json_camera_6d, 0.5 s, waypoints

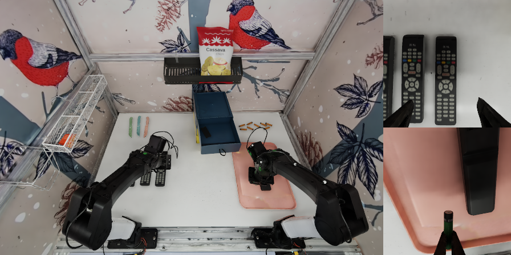R 305 259 831, 7 61 79, 98 11 -17, 9. L -160 171 867, 0 22 98, 100 0 0, 80. Camera 880, -1 -64 -77
{"right": {"position": [0.305, 0.259, 0.831], "rotation": [0.188, -0.789, 0.586, 0.980, 0.109, -0.167], "gripper": 0.009}, "left": {"position": [-0.160, 0.171, 0.867], "rotation": [-0.003, -0.975, 0.221, 1.000, -0.003, 0.000], "gripper": 0.080}}

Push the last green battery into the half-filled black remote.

{"right": {"position": [0.336, 0.204, 0.873], "rotation": [0.059, -0.798, 0.600, 0.998, 0.028, -0.061], "gripper": 0.000}, "left": {"position": [-0.160, 0.171, 0.867], "rotation": [-0.003, -0.976, 0.220, 1.000, -0.003, 0.000], "gripper": 0.080}}
